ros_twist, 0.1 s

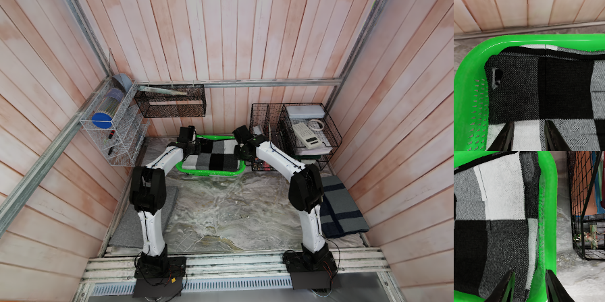R 458 -54 142, 47 12 -87, -10 -98 -19, 31. L 545 195 118, 66 -9 -74, -12 -99 1, 29. Camera -128 28 887, 64 -1 -77, -3 -100 -1

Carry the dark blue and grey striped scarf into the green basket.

right_twist: {linear: {x: -0.090, y: -0.100, z: -0.029}, angular: {x: -0.07, y: 0.04, z: -0.30}}
right_gripper: {position: 0.030}
left_twist: {linear: {x: -0.045, y: -0.077, z: -0.001}, angular: {x: -0.01, y: 0.00, z: -0.14}}
left_gripper: {position: 0.030}
